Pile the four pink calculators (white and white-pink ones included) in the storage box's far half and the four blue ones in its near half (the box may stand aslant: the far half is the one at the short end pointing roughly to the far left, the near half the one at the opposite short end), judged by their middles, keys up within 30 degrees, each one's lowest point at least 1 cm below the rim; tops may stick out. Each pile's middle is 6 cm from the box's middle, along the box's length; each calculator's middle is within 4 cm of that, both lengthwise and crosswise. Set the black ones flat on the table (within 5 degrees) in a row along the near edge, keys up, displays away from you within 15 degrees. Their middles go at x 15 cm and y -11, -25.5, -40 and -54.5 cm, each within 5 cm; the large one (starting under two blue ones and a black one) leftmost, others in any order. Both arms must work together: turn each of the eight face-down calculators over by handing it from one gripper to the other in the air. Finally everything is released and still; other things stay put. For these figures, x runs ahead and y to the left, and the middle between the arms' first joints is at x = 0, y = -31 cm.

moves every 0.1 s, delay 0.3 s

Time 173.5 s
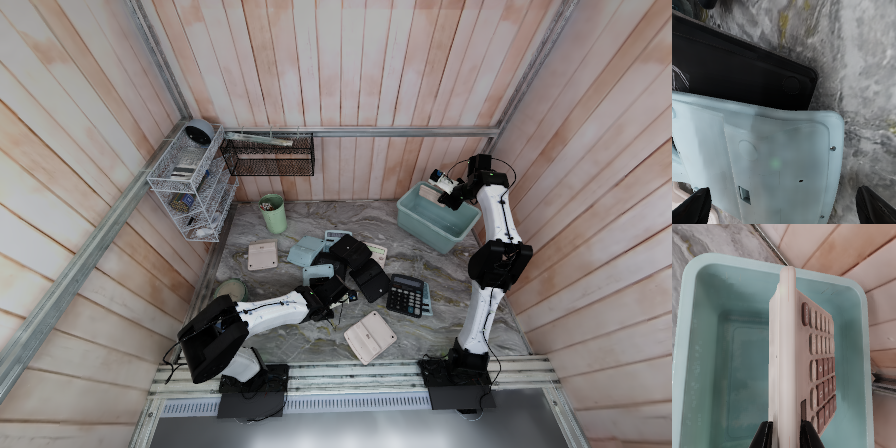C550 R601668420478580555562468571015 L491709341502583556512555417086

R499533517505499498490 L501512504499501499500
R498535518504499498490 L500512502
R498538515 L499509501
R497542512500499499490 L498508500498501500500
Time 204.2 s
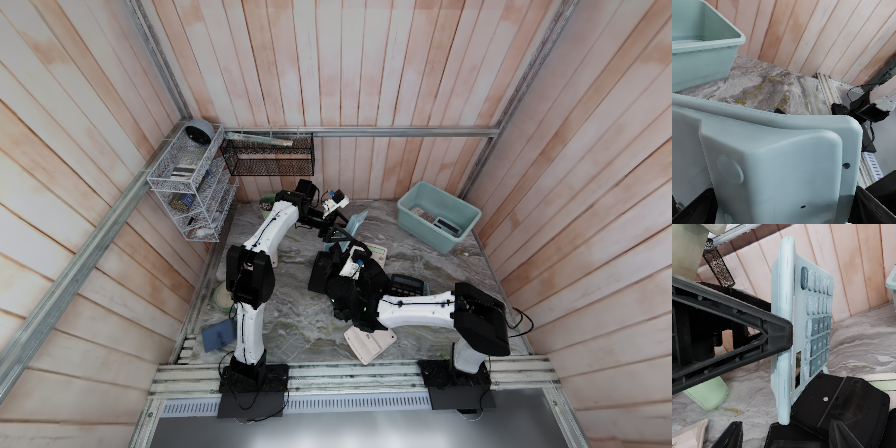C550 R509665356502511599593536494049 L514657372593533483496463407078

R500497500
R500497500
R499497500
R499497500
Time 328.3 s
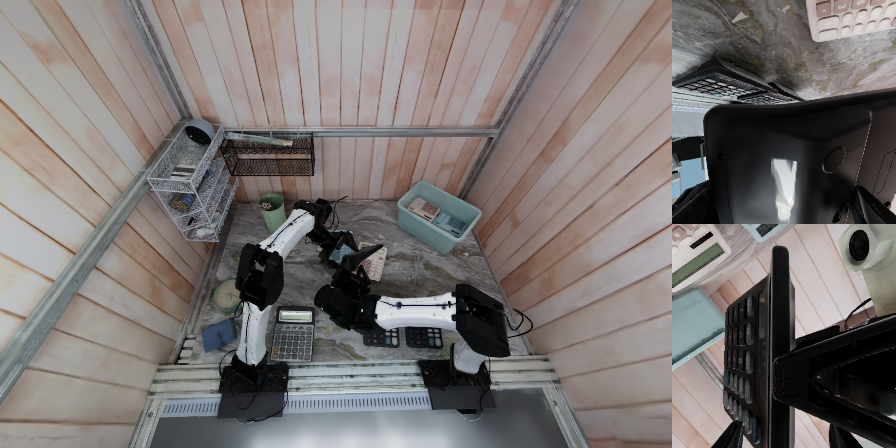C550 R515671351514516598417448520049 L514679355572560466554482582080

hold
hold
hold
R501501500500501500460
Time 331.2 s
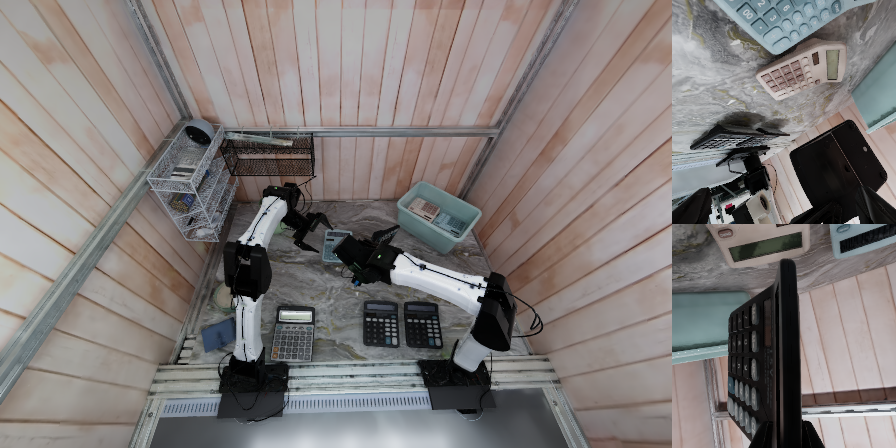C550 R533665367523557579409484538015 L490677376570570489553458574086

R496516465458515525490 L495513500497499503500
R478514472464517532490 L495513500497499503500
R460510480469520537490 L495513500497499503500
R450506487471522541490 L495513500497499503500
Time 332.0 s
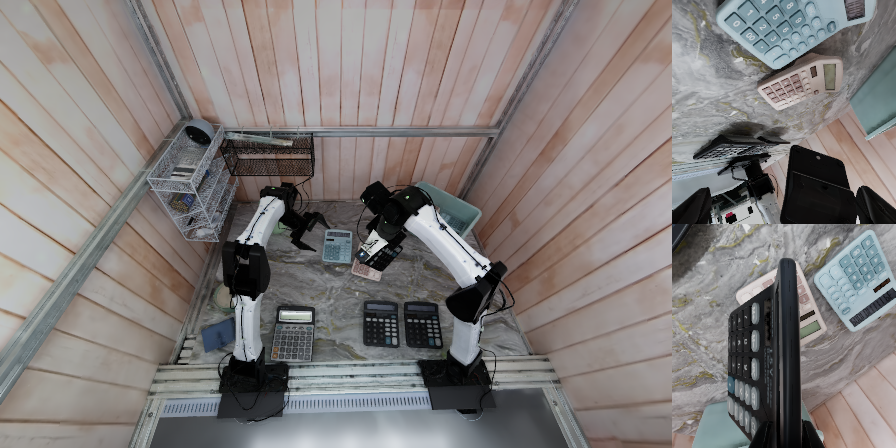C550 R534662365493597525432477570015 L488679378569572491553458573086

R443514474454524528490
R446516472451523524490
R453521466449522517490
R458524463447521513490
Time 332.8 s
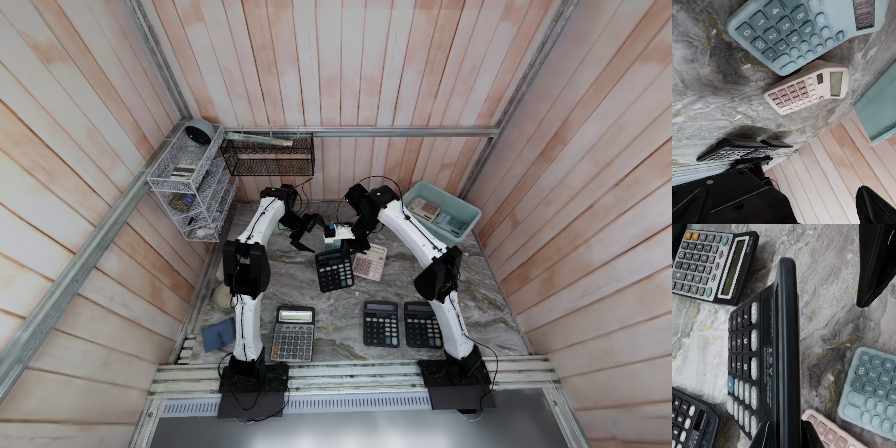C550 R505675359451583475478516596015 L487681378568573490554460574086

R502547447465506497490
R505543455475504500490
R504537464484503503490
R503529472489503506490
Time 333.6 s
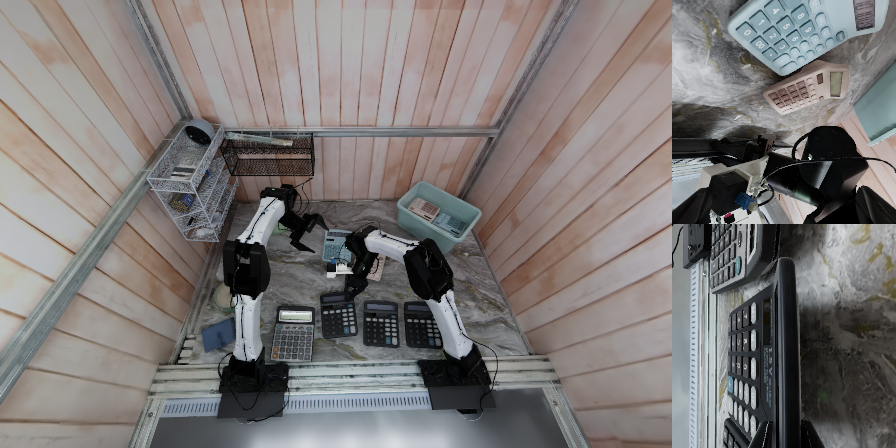C550 R511712336458566437497568573015 L487681378568573490553460574086

R499503489495501502490
R499502490496501502490
R499502490496501502490
R500502490496501502490
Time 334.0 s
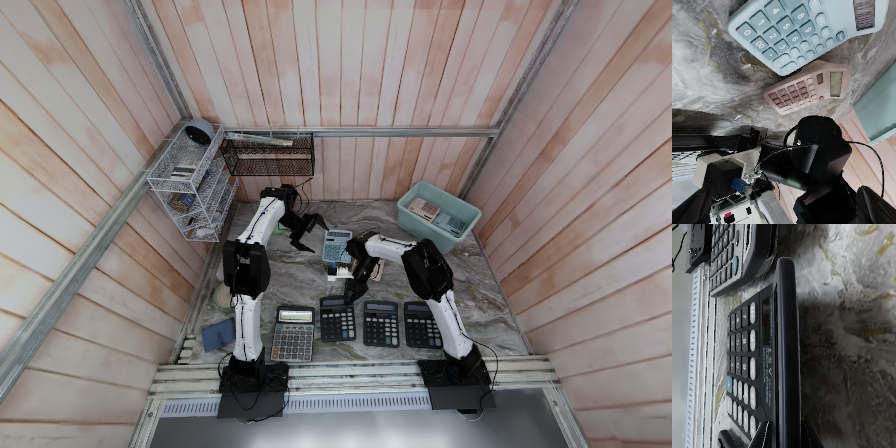C550 R510714334454562436496570571015 L487681378568573490553460574086

R500501491496500502490
R500501492497500501490
R500500493
R500500494
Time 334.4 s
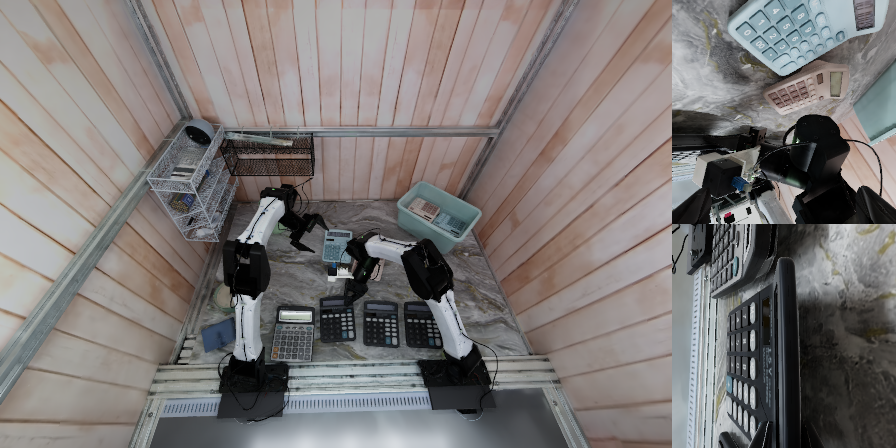C550 R510715333454561436496571570015 L487681378568573490553460574086

R500499496
R499498498
R500498499
R500498499
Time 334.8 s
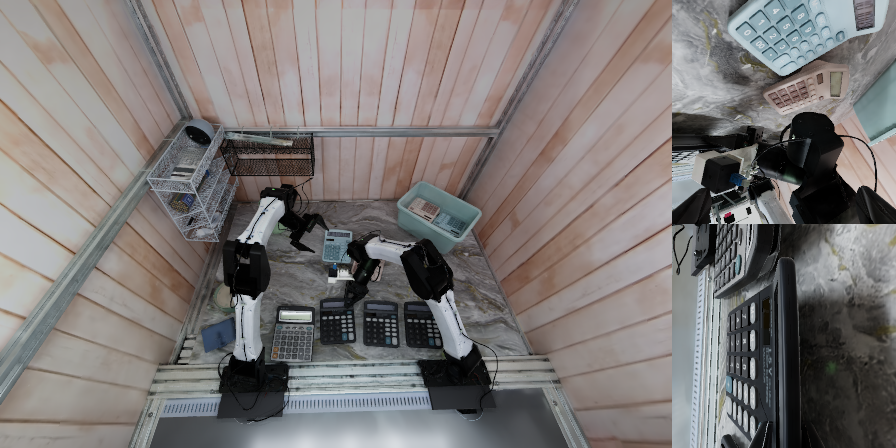C550 R510715332453559435496573569015 L487681378568573490553460574086

R500498500
R500498500
R500498500
R500498500
R500498500
R500498500
R500498500
R501498500500500500524
R501498500500500500524
R502496500499499500520
R504494499
R509488501497499498500
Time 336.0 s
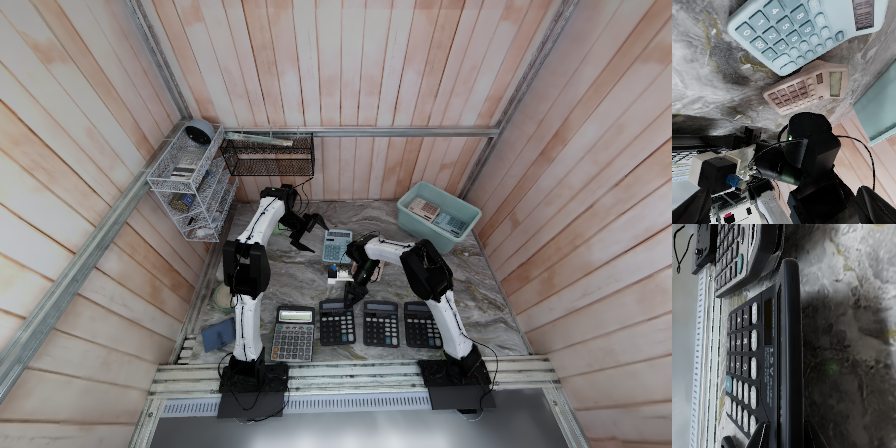C550 R510715331453559435495572569027 L487681378568573490553460574086

R513481504496499497500
R516472514497502496500
R517466522498505495500
R520469537503514492500
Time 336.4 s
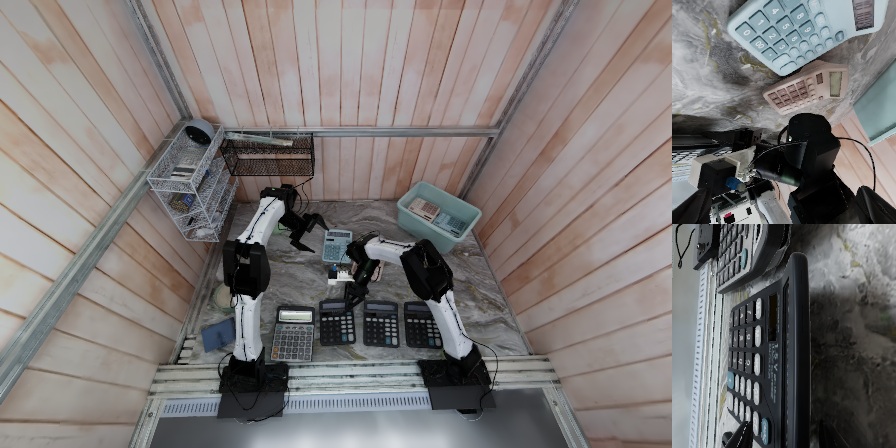C550 R510714331455560434494572569037 L487681378568573490553460574086

R520473548508521490500
R527483560510532487512
R531491572512540486512
R538498577512546486511
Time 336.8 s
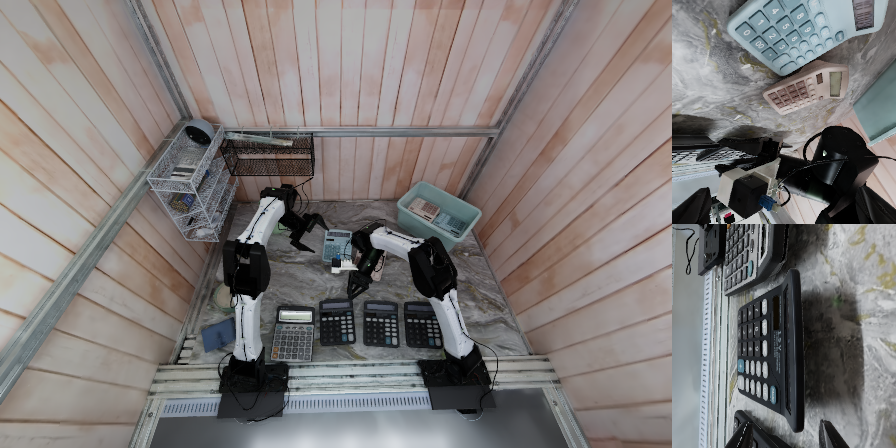C550 R514706339453563439500569572037 L487681378568573490553460574086

R544502577510550487505
R547501575509552490500
R549496575510553493500
R551491569510551496500
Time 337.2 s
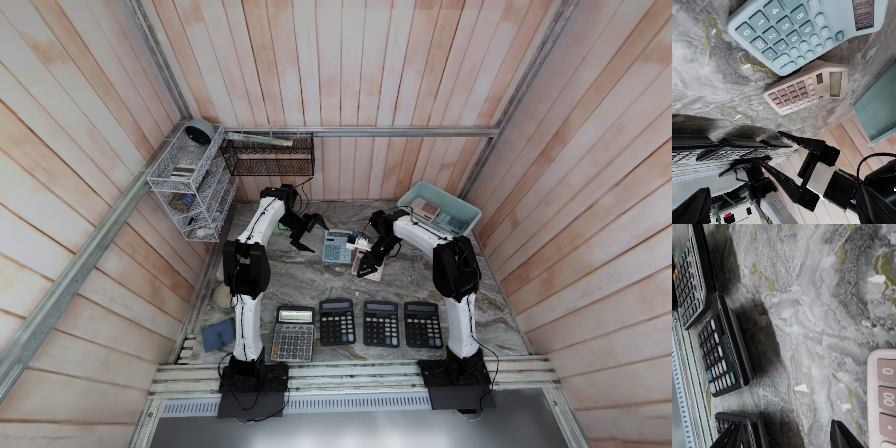C550 R525700359443576468534557575051 L487681378568573490553460574086

R552487564509548499500
R544488550508538500500
R537491538506530501500
R524497524503519501500
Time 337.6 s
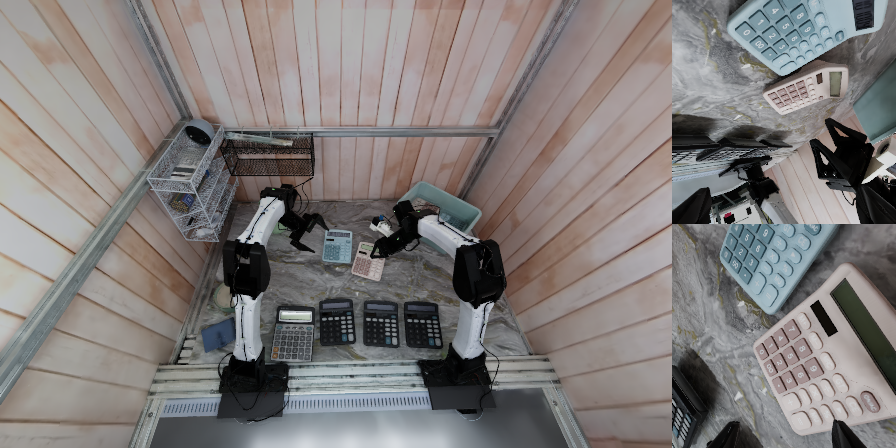C550 R541698378443582504571546553052 L487681378568573490553460574086

R514500515502512501500
R507501511501507501500
R505501509501506501500
R504500508502505501500
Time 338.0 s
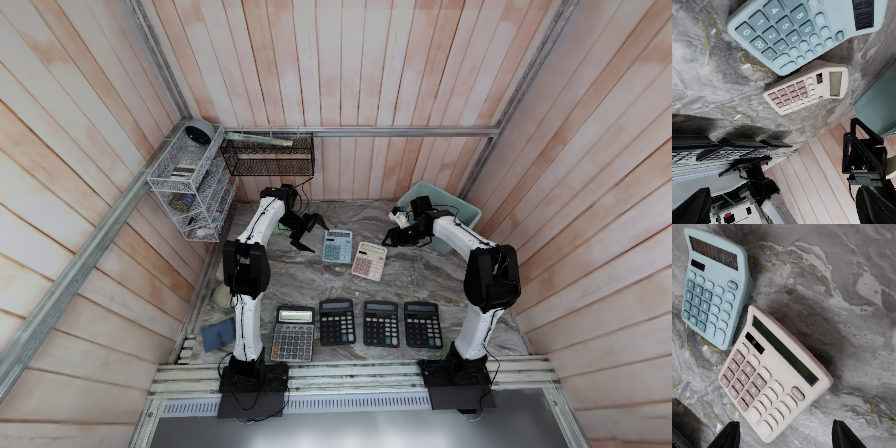C550 R552696387448582523583544535052 L487681378568573490553460574086

R504500508502504501500
R504500508502504501500
R502499507501503501500
R502500505
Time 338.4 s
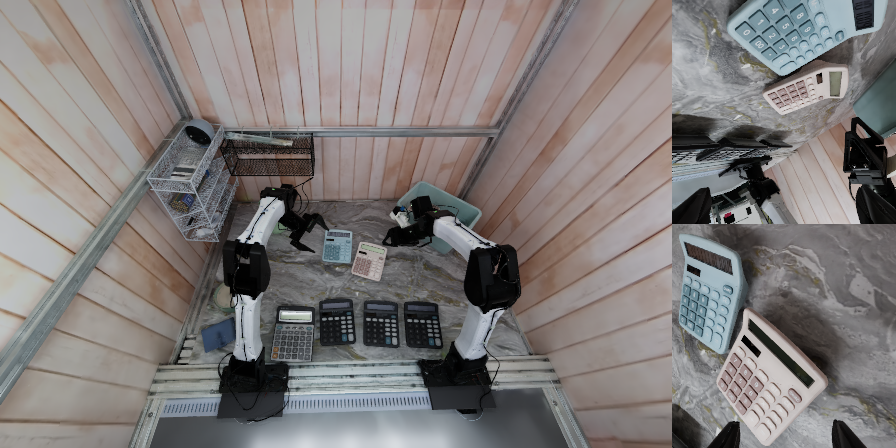C550 R553696387448582524584544532052 L487681378568573490553460574086

R502500503
R502501502
hold
hold
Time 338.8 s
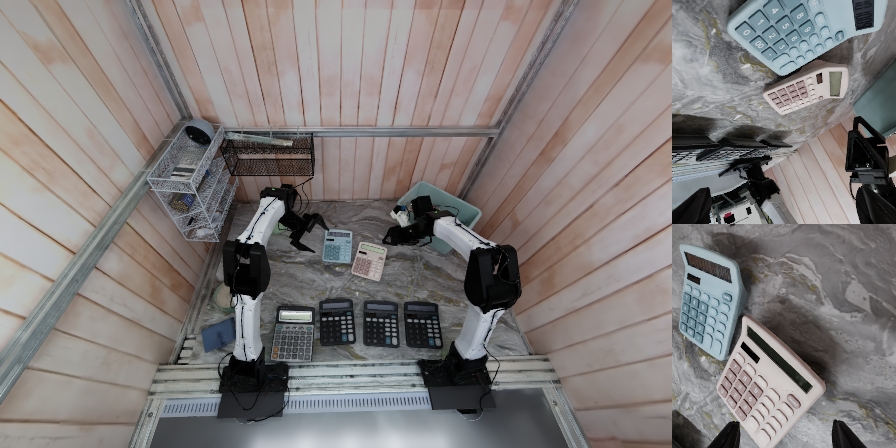C550 R553695389448581526584544531052 L487681378568573490553460574086

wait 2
R494498508508499508500
R489495515515498515500
R491499513518497522500
R493497511521497526500
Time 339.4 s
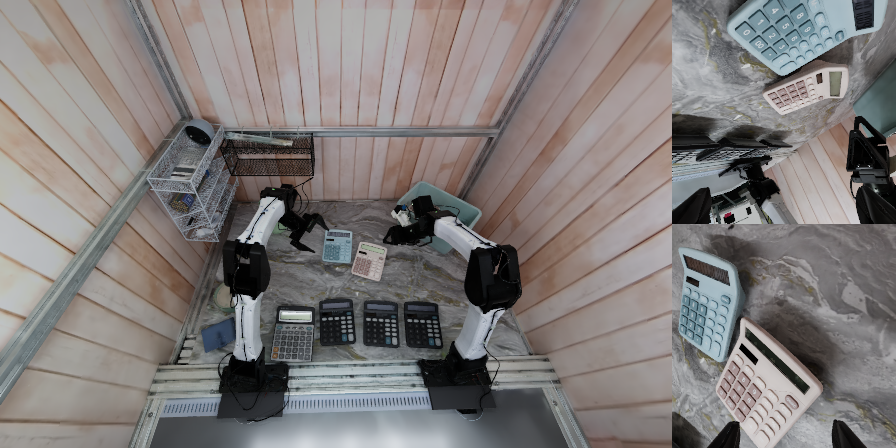C550 R553695389448581527584544531052 L487681378568573490553460574086

R496498507521497527500
R498499505521498527500
R498500503519498525500
R500503502517499523500
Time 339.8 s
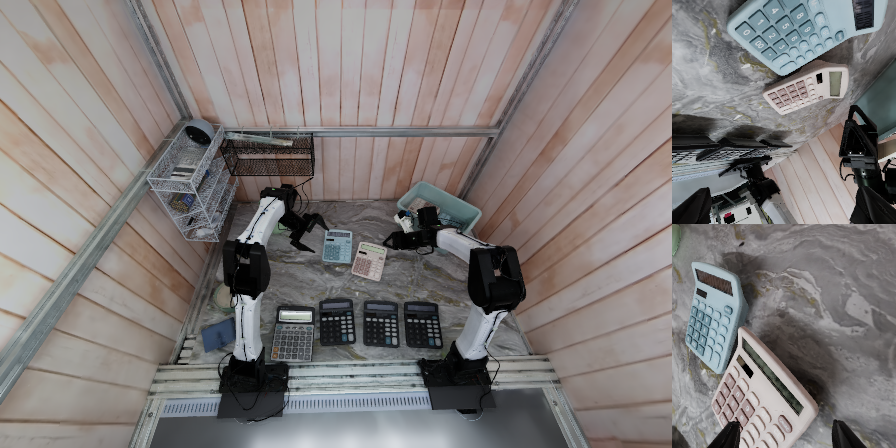C550 R554702390436569535577554534052 L487681378568573490553460574086

R497508503511499518500
R496516502506500513500
R490514505503499509500
R485511506502499506500
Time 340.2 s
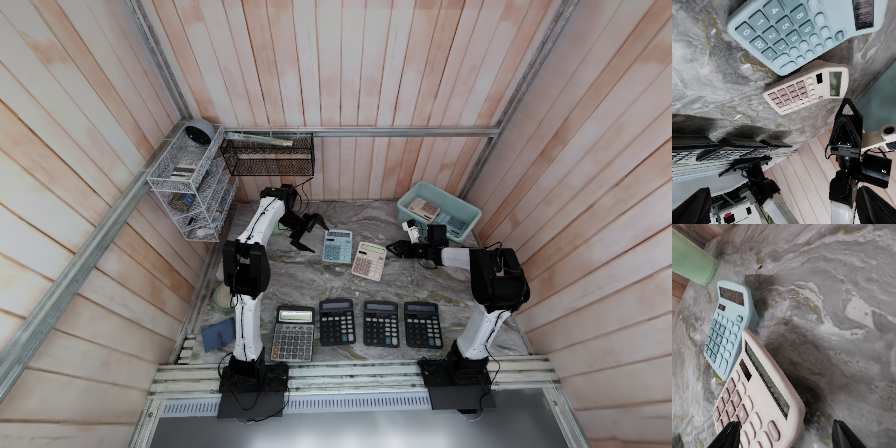C550 R556707389425549545565565539052 L487681378568573490553460574086

R481507507501498504500
R477506506501497503500
R479504506501497502500
R483503507502498501500
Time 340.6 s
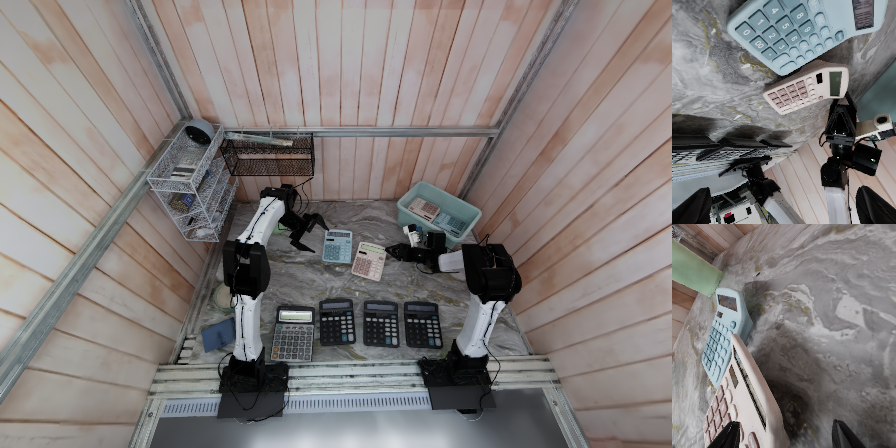C550 R555712390423542547561569539052 L487681378568573490553460574086

R489502506
R492502505
R495502505
R495503504
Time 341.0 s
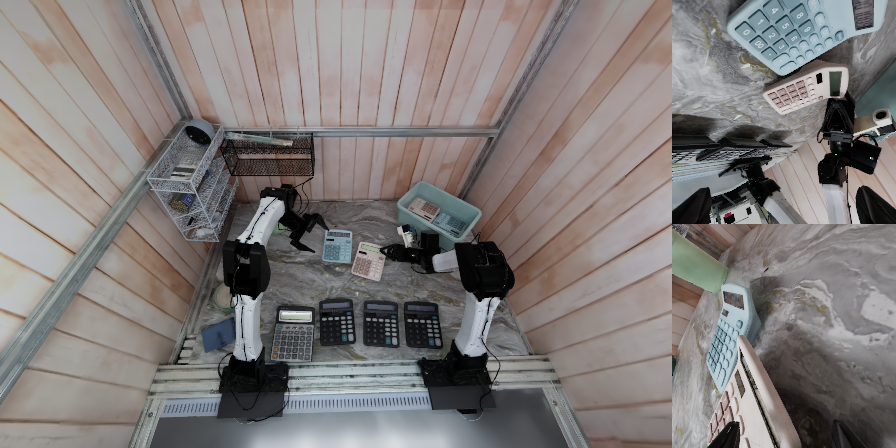C550 R550713391421541545559570540052 L487681378568573491553460574086

R495503504
R496503504
R496503503
R498501502
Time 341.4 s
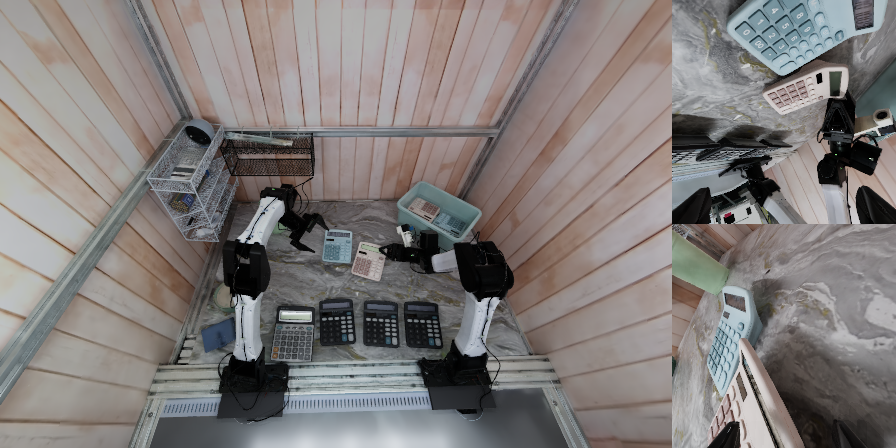C550 R550713391421540546559570540052 L487681378568573491553460574086

hold
hold
hold
R500501499500499500472
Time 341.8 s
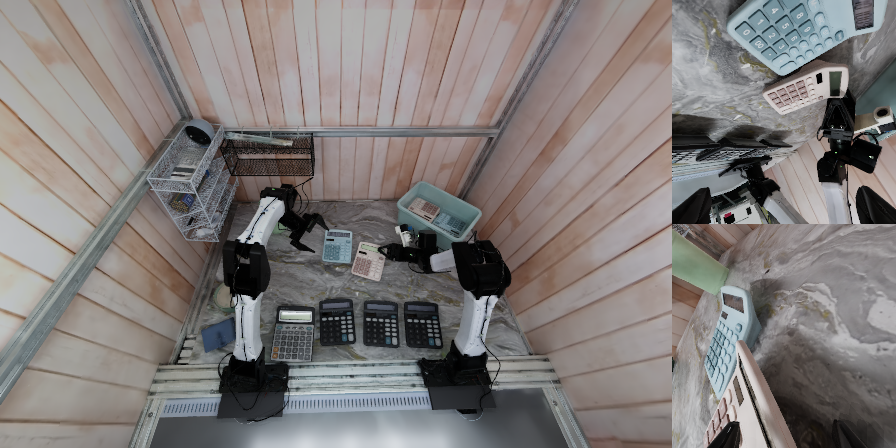C550 R549714392421540546559570541052 L487681378568573491553460574086

R500501499499499500472
R500501499499499500484
hold
R500501498
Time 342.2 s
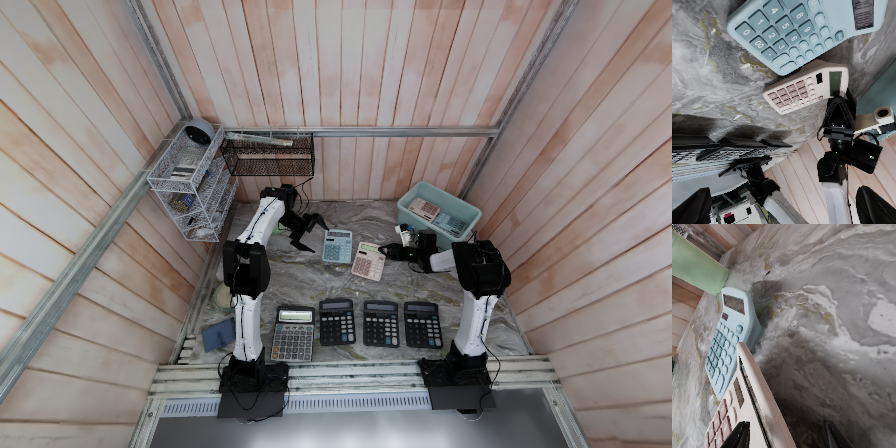C550 R549713392421540546559570541033 L487681378568573491553460574086

R500502497
R500501497
R500501498
R500499498
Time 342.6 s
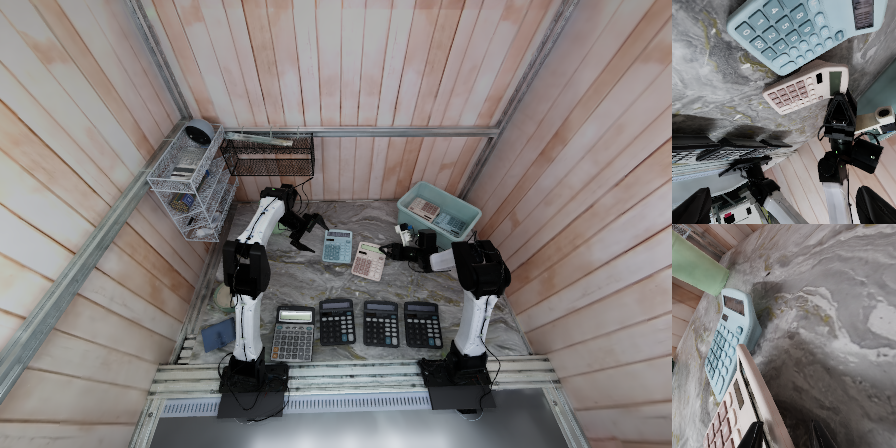C550 R548713393421540546559570541025 L487681378568573491553460574086

R500497498498500500500
R499492498498500500490
R499487499498500500489
R499481499499501500487
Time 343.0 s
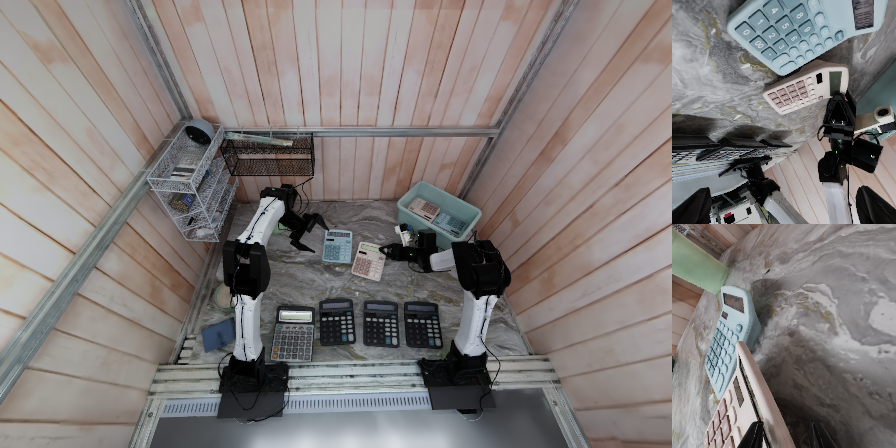C550 R548714392420540545559570541025 L487681378568573491553460574086

R499477500499502499488
R499473500499502498489
R500473501498503498491
R502469502498504498488
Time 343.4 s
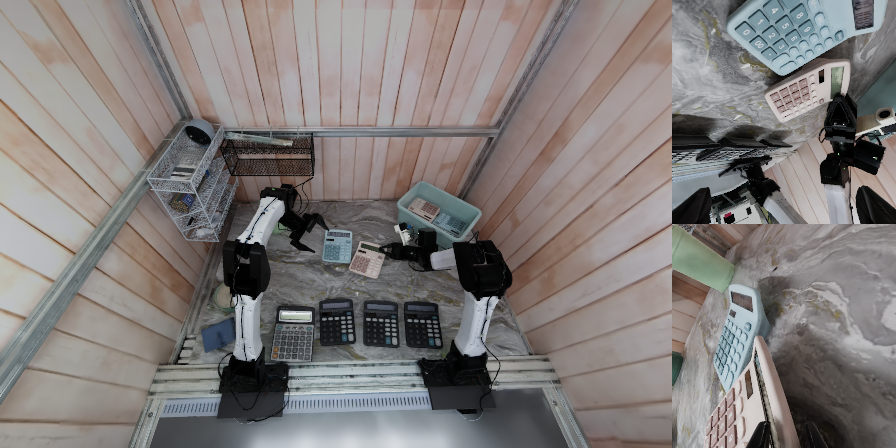C550 R547711391418540542556572541016 L487681378568573491553460574086

R500461503501503499488
R499455506504502500488
R497454508507501501490
R498463507507501501490
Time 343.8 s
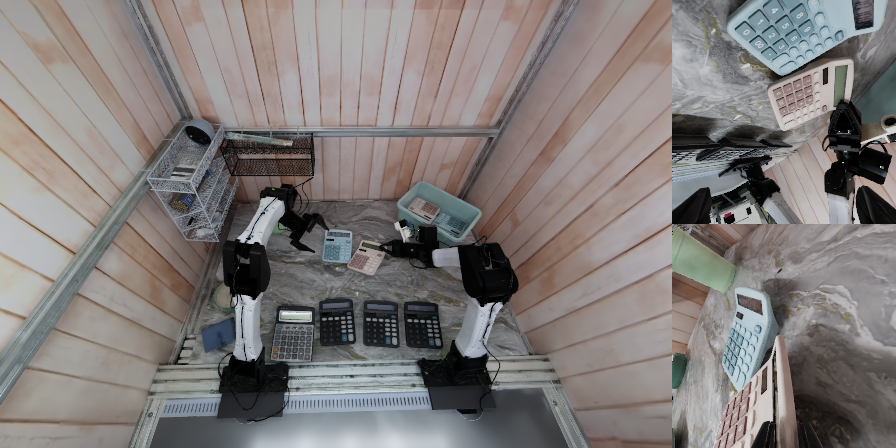C550 R547707391420543542559572537013 L487681378568573491553460574086

R498472504505501501490
R498478503505501501490
R498478504505501501490
R498476505506501502490
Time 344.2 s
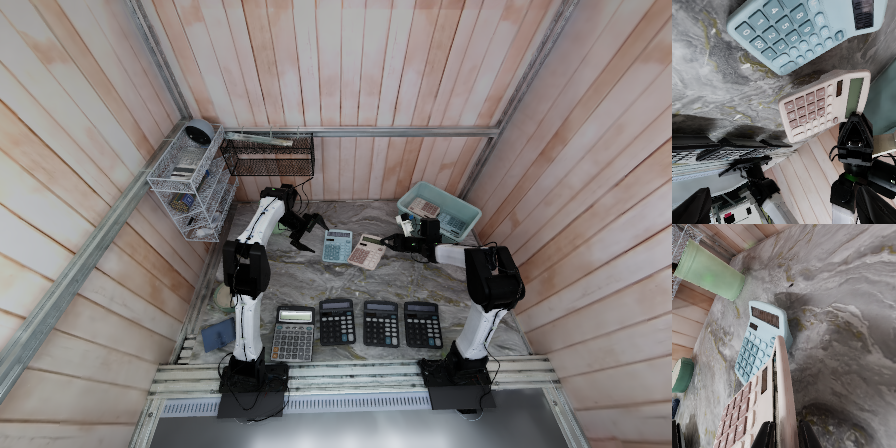C550 R547699392420543543559571539013 L487681378568573491553460574086

R498476505506501502490
R498476505506501502490
R498478505506501501490
R499484505505500501490
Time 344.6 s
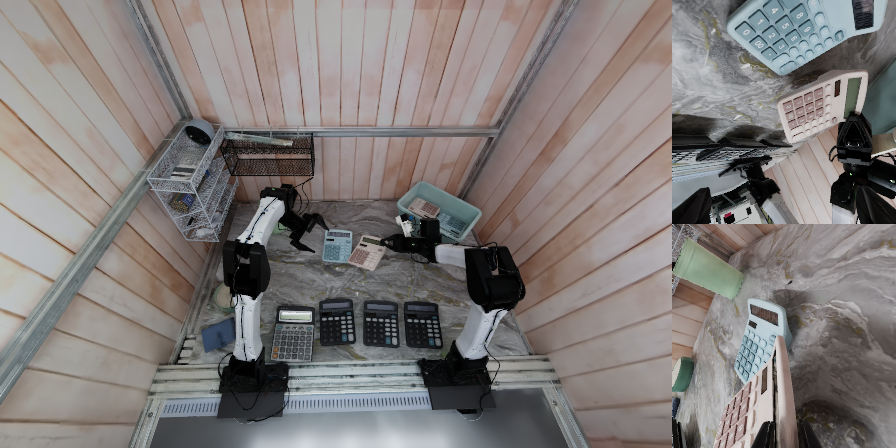C550 R547700392421544542559571538013 L487681378568573491553460574086

R500492504503500501490
R501498502
hold
hold
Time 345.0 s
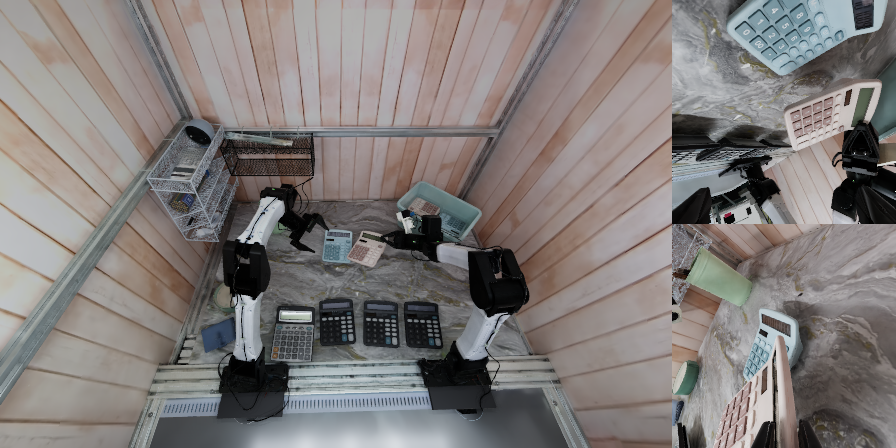C550 R547694393420541545559570541013 L487681378568573491553460574086

hold
R501502499
R500502499
R500502499
R500502499
R500502499
R500502499
R505497498498498499490
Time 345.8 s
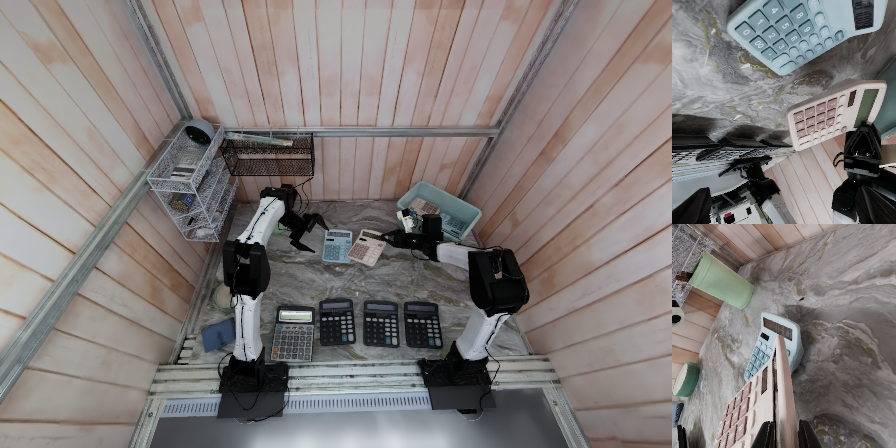C550 R546693393420540545558570542013 L487681378568573491553460574086

R511492497496496498490
R524474507499496497490
R535459517502498497490
R544448525506500496490
R548447526508501496490
R549453526508501496490
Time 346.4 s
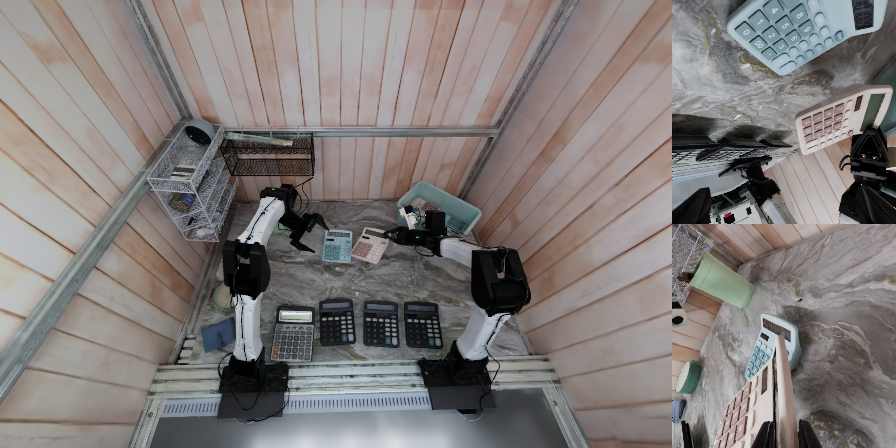C550 R551689396420541544559569542013 L487681378568573491553460574086

R551462527507502496490
R553475531505503496490
R556485534503504496490
R559492536503505496490
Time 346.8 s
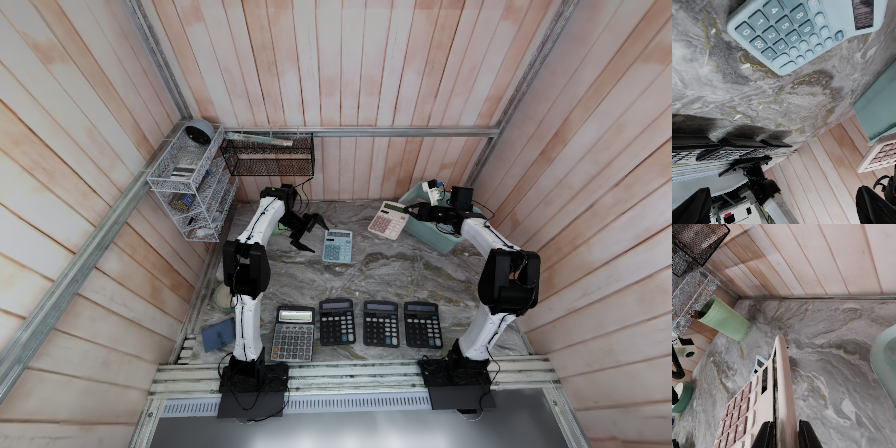C550 R568666409424536555564559550013 L487681378568573491553460574086

R562495537504506496490
R562501535504506497490
R563506533504507497490
R553512526502506498490
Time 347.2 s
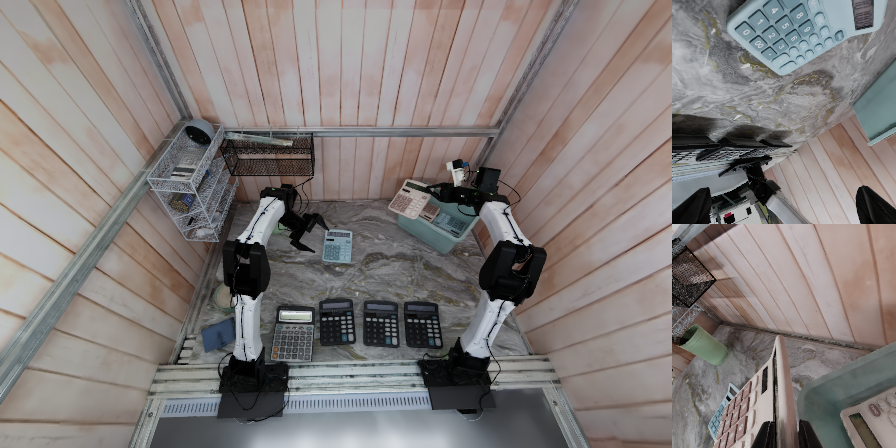C550 R588654423431532565571549551013 L487681378568573491553460574086

R543515520501504499490
R524514511
R512513506498500501490
R502512501497499501490
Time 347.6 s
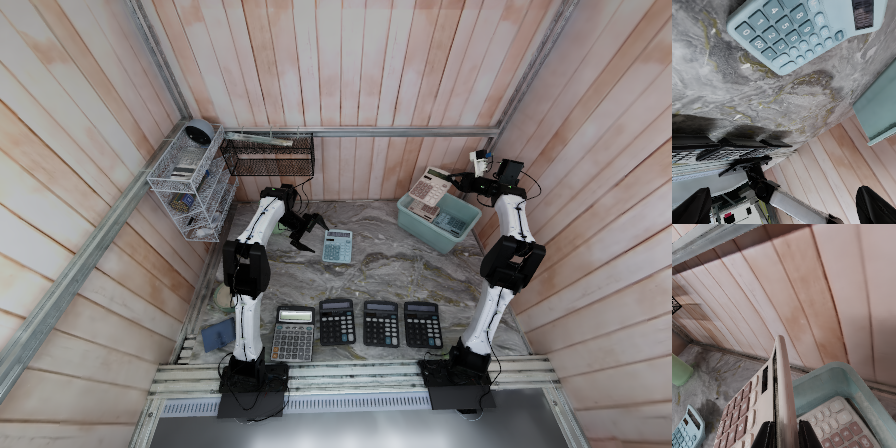C550 R610651434439528574578541548013 L487681378568573491553460574086

R498512500497499501490
R498512501497499501490
R498512501497499501490
R498512501497499501490
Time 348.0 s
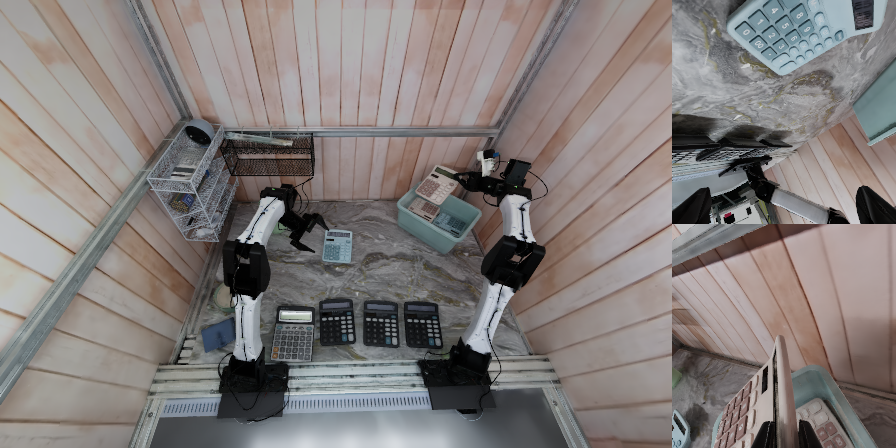C550 R615652436441527576579540547013 L487681378568573491553460574086

R498512501497499501490
R498512501497499501490
R499512501497499501490
R499510501
R499506500
hold
R499496499
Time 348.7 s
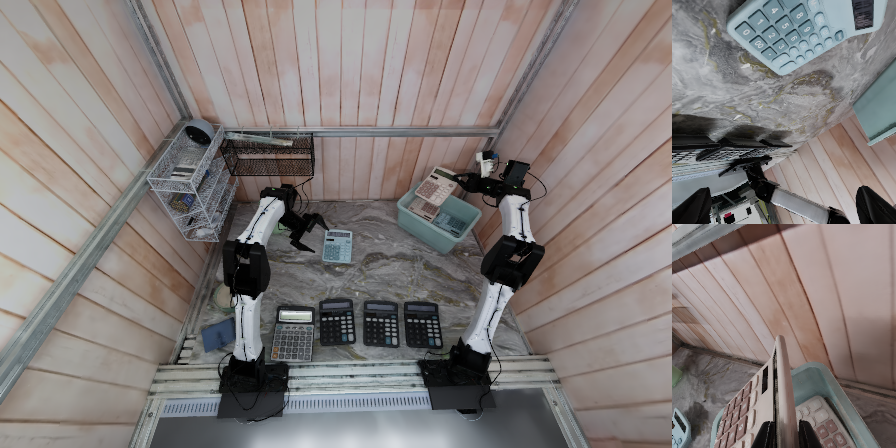C550 R615654436440528575578541547013 L487681378568573491553460574086

R499495500
R499495500
R499496500
R499496500
R500496500
R500497500
R500497500
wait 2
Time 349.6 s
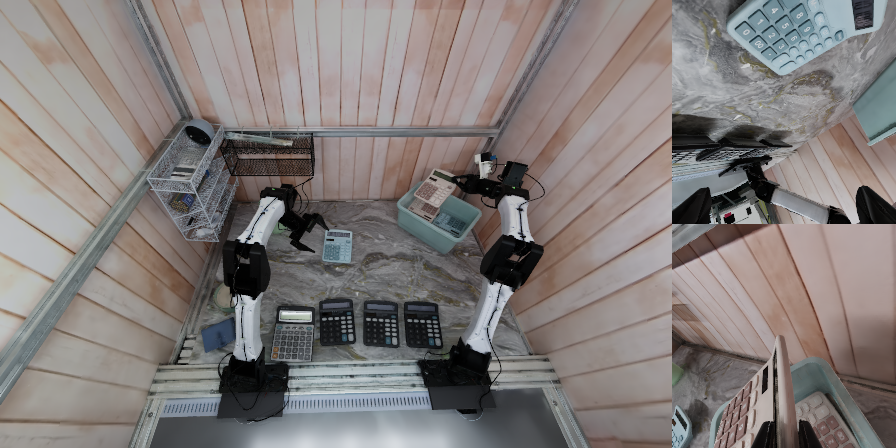C550 R615655436440529574578542547013 L487681378568573491553460574086

R502504502502501499490 L498505503501505505500
R504509504503502498490 L497510505502509510500
R503523505502503499490 L503518521511515515489
R502533506501504499490 L509534530515520519489
R497536506501504499490 L520542544524523521485
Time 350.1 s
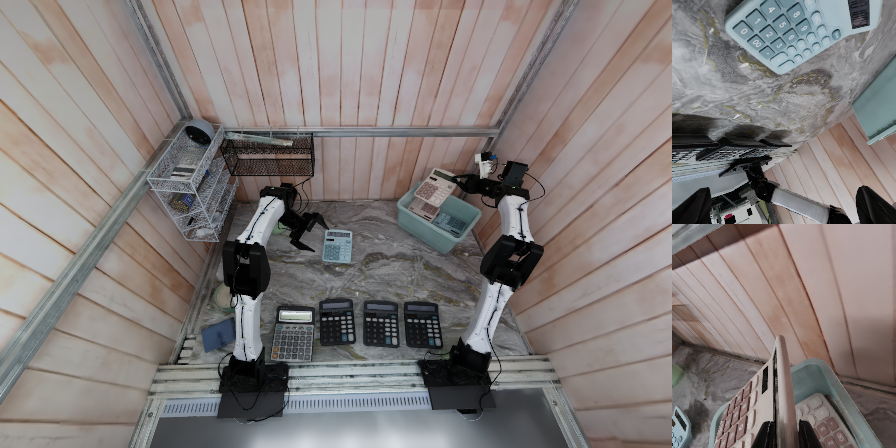C550 R615656437440529575578541547013 L487679379568573492554458573086

R493531508502504499490 L525542553532524522490
R492521508502503498490 L526537560538523522494
R493515507501503498490 L525533567542521523500
R498508505501503499526 L520533572544517525500
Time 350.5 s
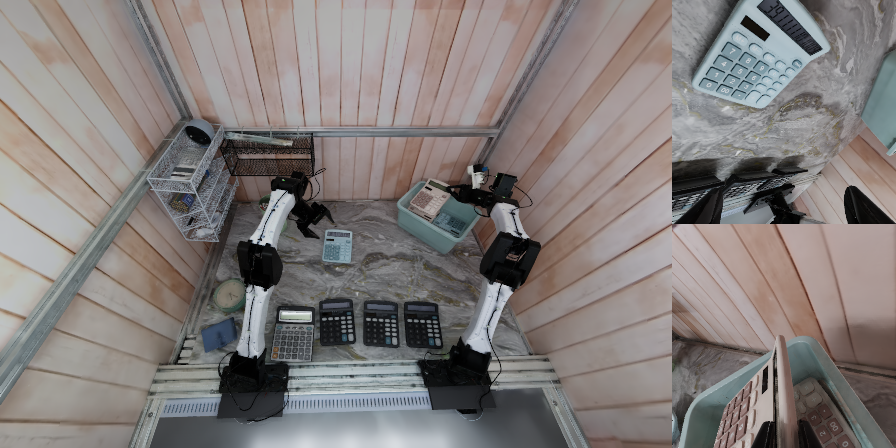C550 R614671438440531574577545545013 L493680391556583500571451550070

R502510503499503499526 L517533577545513527500
R505510501497503500521 L511538573541510529500
R505511500495503501500 L506541568537507529500
R506506501493503502500 L502548551526504525500
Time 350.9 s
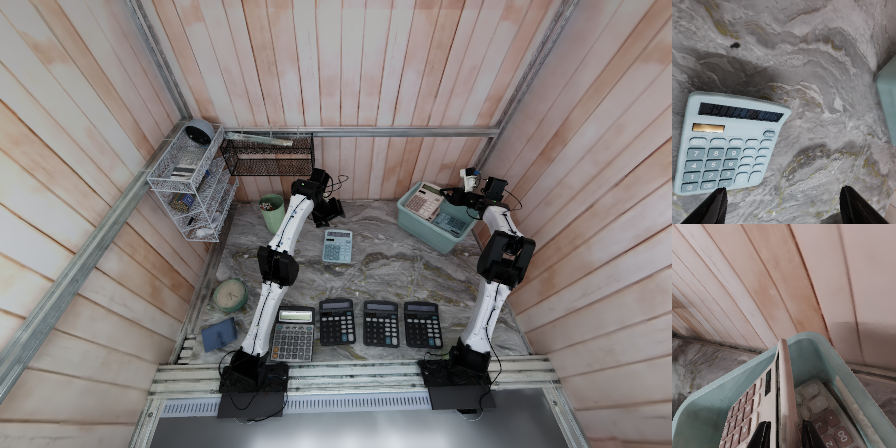C550 R610674439439529574577543547027 L502685407543587525587453514067

R508501503490503502500 L499553536517502521500
R510488506491504502500 L496554522508500516500
R511486506491504502500 L495553511502500513500
R511488505492504502500 L497545509501500509500
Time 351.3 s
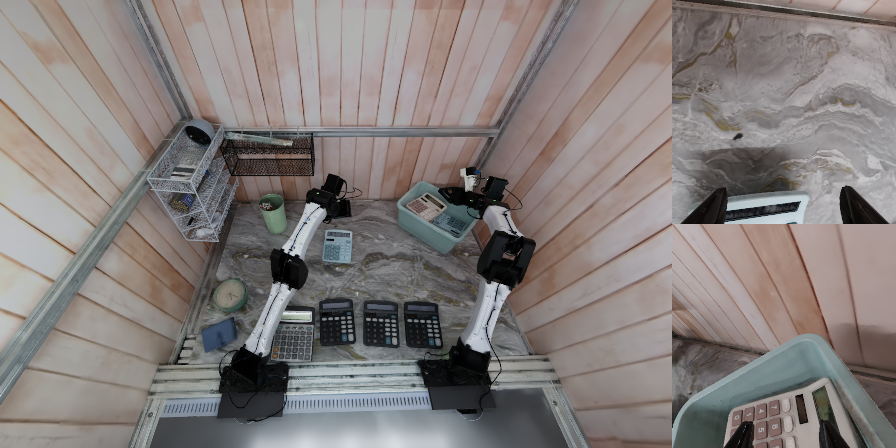C550 R610672440439529574577543547037 L506694423527583548596473493067

R511490506494504501500 L499538508502500507500
R510502505494504501500 L501531508504500505500
R509512504493504501500 L501525508502500505500
R509522503491504502500 L502520508503500504500
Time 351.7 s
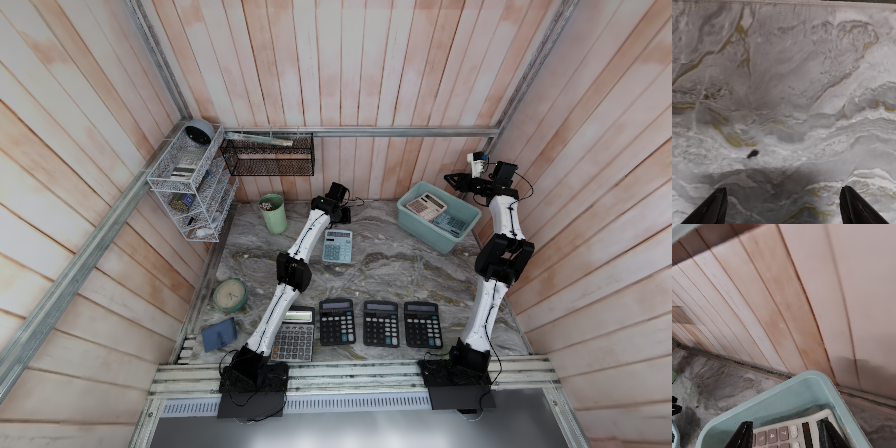C550 R612657443440527575578540549037 L504705424519585548598482493067

R510526503491504502500 L501519508503500504500
R510527503491504502500 L501520507502500504500
R509525503492504502500 L501520507502500504500
R509523503493504501500 L501519505501500503500
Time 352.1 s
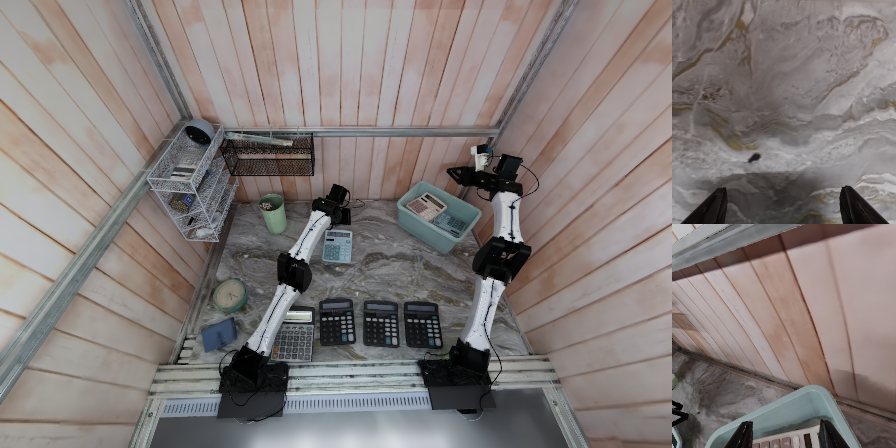C550 R612651443440526576578538549037 L505707425518586549598484493067

R509523503493504501500 L500516503
R508522503494503501500 L499510501
R506518503495503501500 L499503501
R505511502497502501500 L500498501
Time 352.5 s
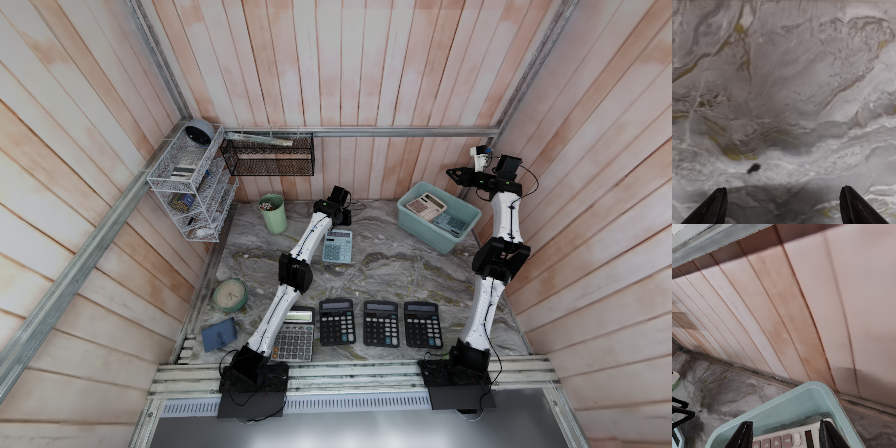C550 R612653443440527575578540548037 L505710426516585550599486492067

R503504500
R502501500
L499498499
R500494500 L499497499
